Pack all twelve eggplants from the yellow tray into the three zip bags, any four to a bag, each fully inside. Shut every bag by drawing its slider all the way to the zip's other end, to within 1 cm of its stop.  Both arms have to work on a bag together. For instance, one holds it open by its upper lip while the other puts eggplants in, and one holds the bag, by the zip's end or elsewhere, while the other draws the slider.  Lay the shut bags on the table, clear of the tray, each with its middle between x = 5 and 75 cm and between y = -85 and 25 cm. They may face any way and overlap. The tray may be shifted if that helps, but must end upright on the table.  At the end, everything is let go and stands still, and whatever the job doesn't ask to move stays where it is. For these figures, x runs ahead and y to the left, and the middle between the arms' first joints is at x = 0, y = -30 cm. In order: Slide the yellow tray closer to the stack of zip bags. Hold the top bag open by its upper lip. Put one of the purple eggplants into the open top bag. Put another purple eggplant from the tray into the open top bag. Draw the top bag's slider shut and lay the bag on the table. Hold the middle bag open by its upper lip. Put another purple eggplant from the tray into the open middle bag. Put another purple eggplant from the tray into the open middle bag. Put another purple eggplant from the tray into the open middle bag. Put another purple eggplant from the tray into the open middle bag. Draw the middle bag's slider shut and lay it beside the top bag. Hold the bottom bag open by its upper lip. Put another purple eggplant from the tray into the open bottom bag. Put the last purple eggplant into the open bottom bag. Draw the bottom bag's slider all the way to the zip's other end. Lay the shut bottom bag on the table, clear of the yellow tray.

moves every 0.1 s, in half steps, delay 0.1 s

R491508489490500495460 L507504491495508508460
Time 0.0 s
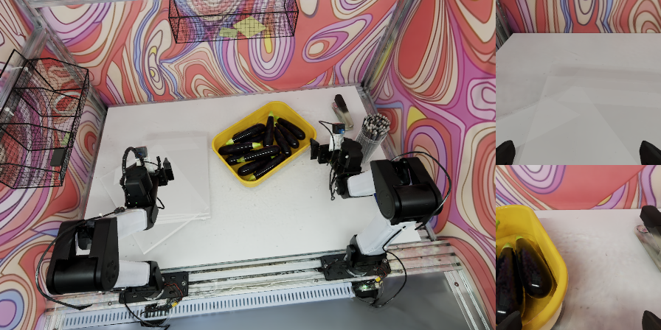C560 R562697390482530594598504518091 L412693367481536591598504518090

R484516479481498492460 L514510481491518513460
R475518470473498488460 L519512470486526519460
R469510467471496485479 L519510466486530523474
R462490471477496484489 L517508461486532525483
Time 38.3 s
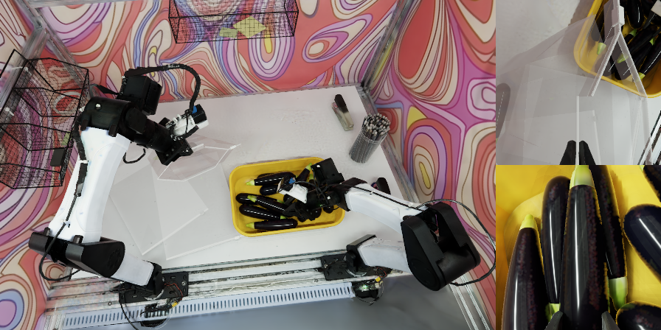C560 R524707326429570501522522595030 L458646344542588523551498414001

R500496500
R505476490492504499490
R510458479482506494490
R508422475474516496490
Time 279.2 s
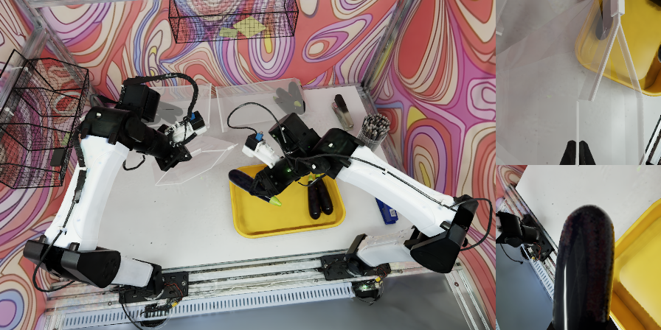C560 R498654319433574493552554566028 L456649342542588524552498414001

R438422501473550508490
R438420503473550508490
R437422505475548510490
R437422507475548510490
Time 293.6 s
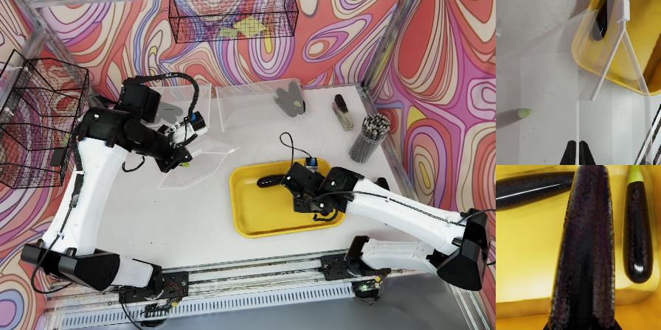C560 R535684323494594533600506500032 L457647340542588524552499415001

R413400444479500536490
R411398444479498536490
R410398446477498538490
R408398446477496538490
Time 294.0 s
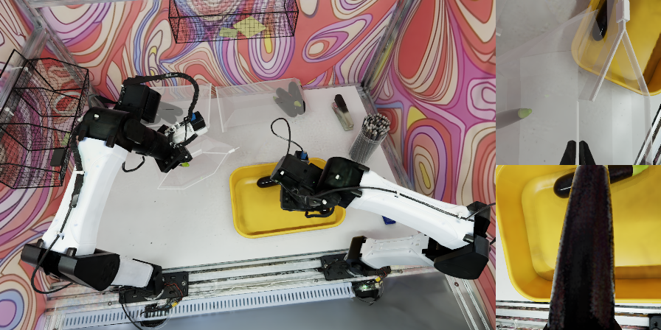C560 R521668317476593527597524502032 L457647340542588524552499415001

R409400444475494538490
R409400444475492538490
R407400444475490538490
R405398443475490538490
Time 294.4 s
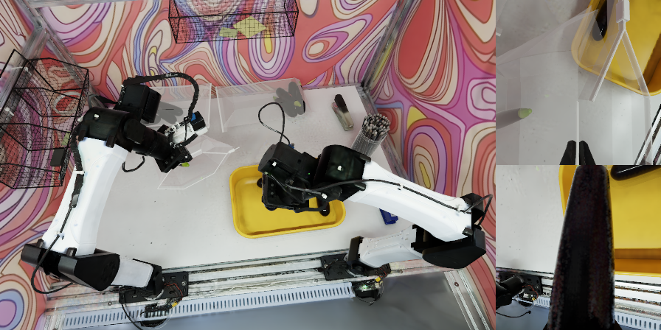C560 R506653312459589518591541502032 L457647340542588524552499415001

R401396443475488538490
R398396445472488540490
R390402452474486544490
R381408459476484546490
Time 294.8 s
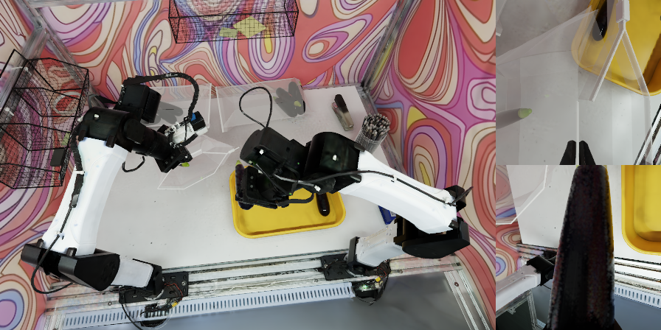C560 R491638307443582509582557502032 L457647340542588524552499415001

R391450480480484542490
R402486497485486539490
R430500502487488531490
R447516513492492523490
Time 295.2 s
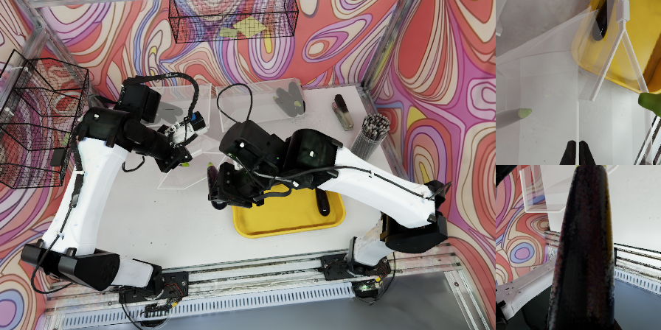C560 R477636305433574499574567501032 L457647340542588524552499415001

R456520520496492520490
R462538525497492514490
R468522517499492514490
R465514529501492514490
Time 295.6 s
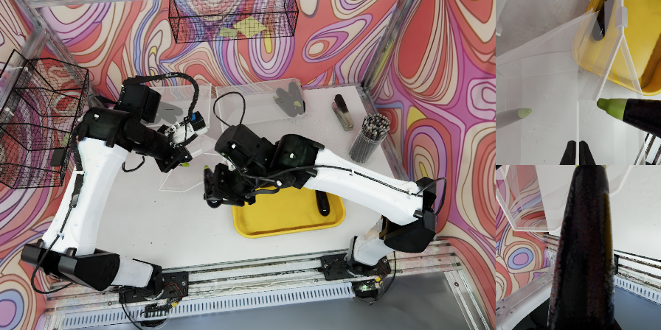C560 R473645310432573497573568498032 L457647340542588524552499415001

R462514543501492514490
R463518555499492512490
R469514537499492510490
R471506528499490510490
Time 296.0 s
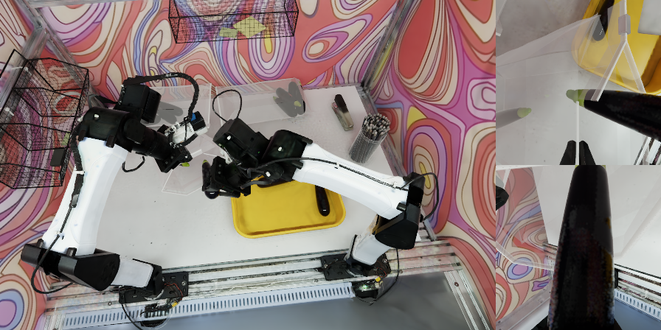C560 R471651319432573498573568496032 L457647340542588524552499415001

R472496522501490512490
R472492522501490512490
R472490524501492512490
R474484520501492514490
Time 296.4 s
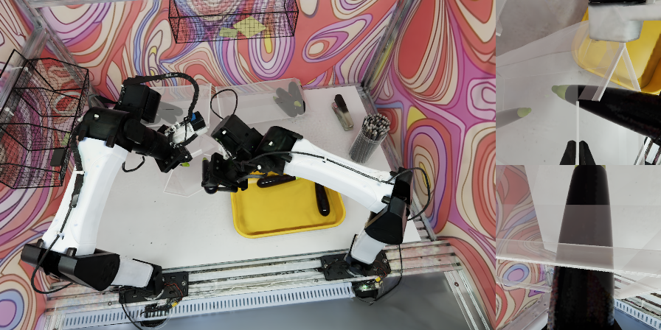C560 R469656323433574497574567497032 L457647340542588524552499415001

R473474516501492516490
R473470512503492516490
R473470514503492516490
R475476516503492514490
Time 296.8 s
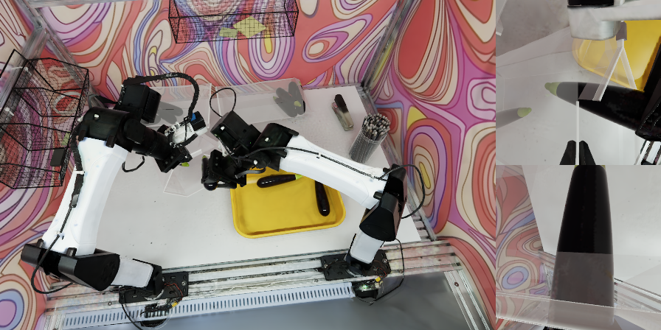C560 R468657326433574496574567496032 L457647340541588524552499415001

R474478518503494512490
R477478514503494512490 L504500498
R479480510503496510490 L506498497
R481482506503496510490 L507498495
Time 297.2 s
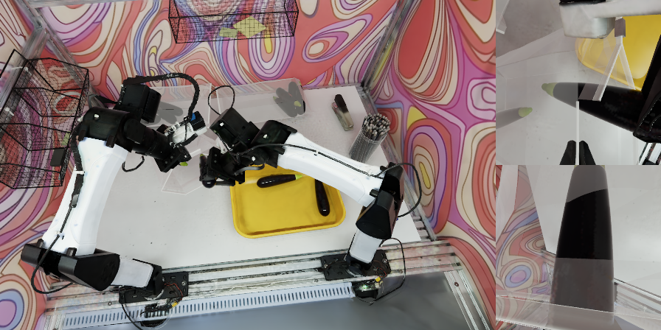C560 R467657328432573495573568497032 L457648341540588525553500415001

R483482507503496510490 L506498497
R483482507503496510490 L506498497
R483482507503496510490 L507498495
R483482507503496508490 L506498497
R484486505503498508490 L506498497
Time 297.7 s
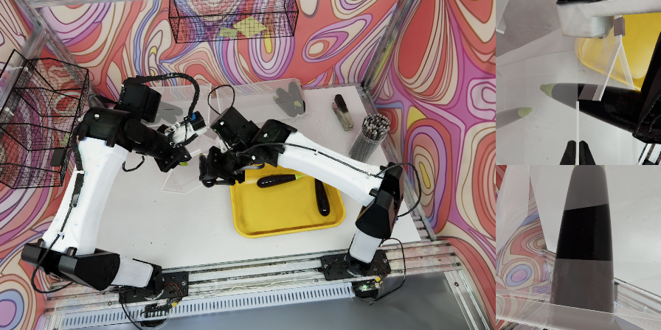C560 R467656328431572494572569497032 L457648341540588525553500415001

R488490503503498506490 L506498497
R494498501 L504498496
L504498496
L504498496
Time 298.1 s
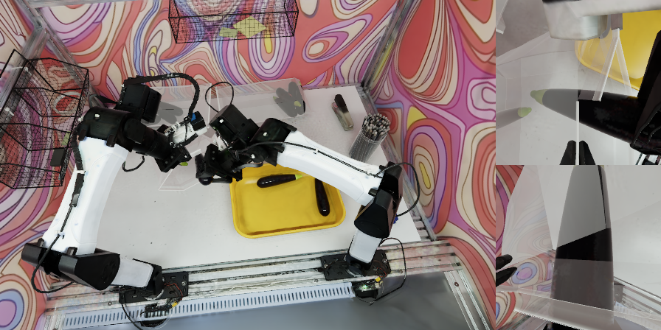C560 R465654328429570494570571499032 L457648341540588525553500415001

L504498496
L504498496
L504498496
R500504500 L504498498
R502504500 L504498496
L504498498
R502504500 L504498498
L504498498
L504498498
L504498498
L504498498
R500502502500502498516 L504498498
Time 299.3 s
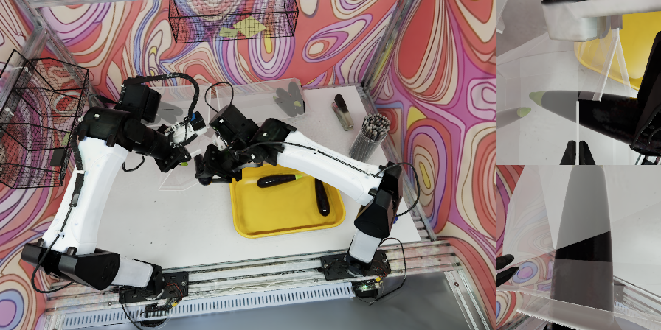C560 R465654328428569494570572499032 L457648341540588524553499415001

R500502502500502498516 L504498498
R502504504500502498511 L502498498
R501504506 L501500494
R502504504 L501500494
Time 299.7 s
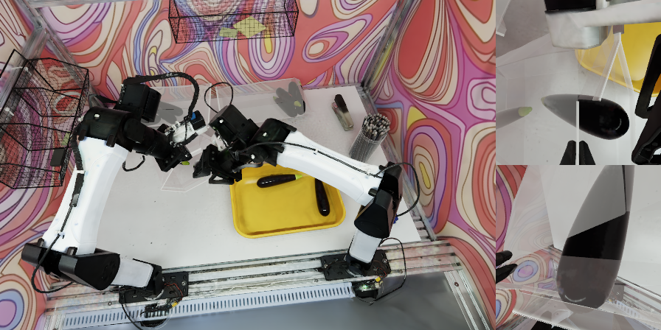C560 R465654328428569493569572499046 L457648341541588525552500415001

R502504504 L501500494
R525490490502500496500 L500500496
R546476474503498492500
R546478474503498492500
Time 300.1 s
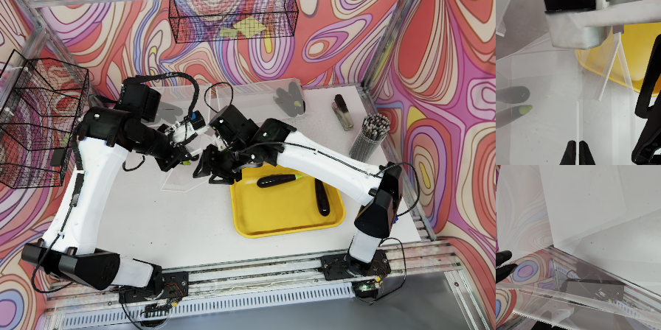C560 R465654327428569493570572499046 L457647341542587525552499415001

R561470471513490493500 L496502500
R573468472521482494500 L486504505503496506499
R584480479529472492500 L479506510505494510499
R590482484533464493500 L474506518509492513499
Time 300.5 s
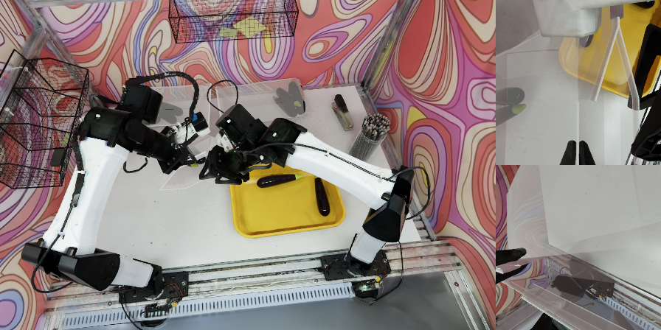C560 R471651326430571495570571509046 L461647338548585520549492413001

R591496494537462493500 L474508520507492515499
R589510498535460491500 L476510520507492515499
R585522497535458491500 L480508518507494513499
R580522501535456491500 L484506517505496510499
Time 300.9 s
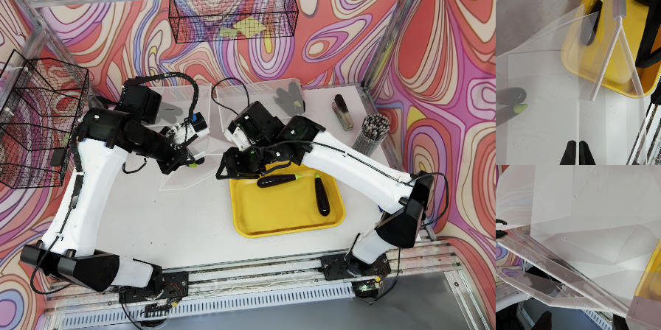C560 R481653329432574497569564533046 L460647338546586521550495413001

R576522501535456493500 L489504513503496506499
R574518500535454495500 L493502507
R572518498535454495500 L495502506
R568516498535454495500 L498502502
